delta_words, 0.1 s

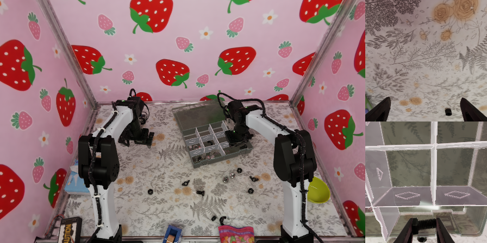R 222 832 546, -3 99 11, 97 0 26, 32. L -212 798 525, 0 100 0, 99 0 -12, 95. Camera 900, -2 77 64, 100 2 0

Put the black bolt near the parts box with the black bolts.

R left 5 down 35 near 3 tipnear 1 ccw 1 close 32 L open 1
